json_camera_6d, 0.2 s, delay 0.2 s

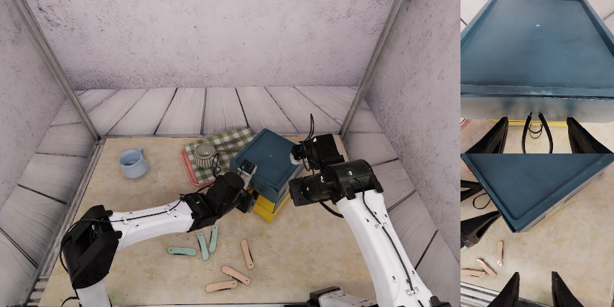R 188 107 714, -12 26 96, 97 -18 17, 35. L 60 107 843, 53 -20 82, 79 45 -41, 61. Camera 890, -1 -66 -75
{"right": {"position": [0.188, 0.107, 0.714], "rotation": [-0.213, -0.949, 0.231, 0.970, -0.178, 0.166], "gripper": 0.035}, "left": {"position": [0.060, 0.107, 0.843], "rotation": [0.294, -0.869, -0.398, 0.792, 0.454, -0.407], "gripper": 0.061}}

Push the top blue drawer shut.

{"right": {"position": [0.193, 0.110, 0.715], "rotation": [-0.198, -0.953, 0.229, 0.976, -0.171, 0.134], "gripper": 0.036}, "left": {"position": [0.067, 0.101, 0.848], "rotation": [0.295, -0.863, -0.410, 0.781, 0.465, -0.417], "gripper": 0.062}}
